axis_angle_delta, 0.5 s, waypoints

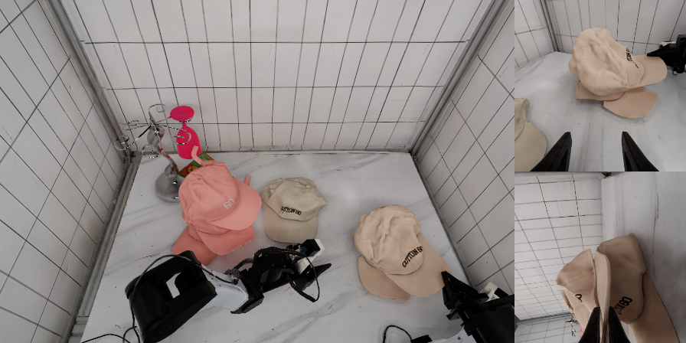R 200 -448 90, 97 18 -16, -16 1 -99, 7. L 240 -110 133, 40 -89 -21, -92 -40 -1, 45. Camera -96 61 903, 64 0 -77, -1 -100 0

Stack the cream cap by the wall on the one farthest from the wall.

right position: 0.4 -0.6 -1.0; rotation: 0.66 -0.75 -0.07 3.9; gripper: 0.0
left position: 0.1 -0.1 0.0; rotation: -0.94 -0.03 -0.34 0.2; gripper: 4.5
